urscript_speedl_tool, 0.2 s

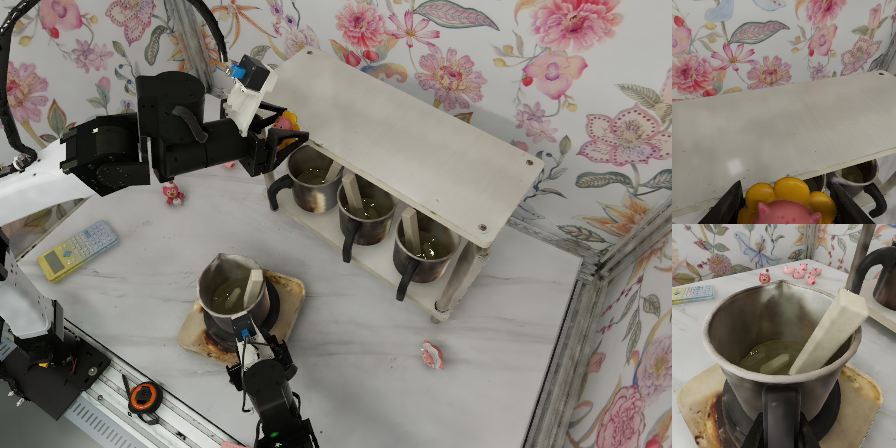R -157 750 267, -42 30 86, 90 0 44, 18. L -69 460 474, 78 29 56, 58 0 -82, 57. Camera 880, 0 84 55, 100 0 0

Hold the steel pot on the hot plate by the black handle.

speedl(in_tool([0.000, 0.000, 0.000, 0.00, 0.00, 0.00]), a=5) # right
rq_move(255) # right
speedl(in_tool([-0.047, -0.039, -0.085, 0.08, -0.10, -0.02]), a=5) # left
rq_move(211) # left
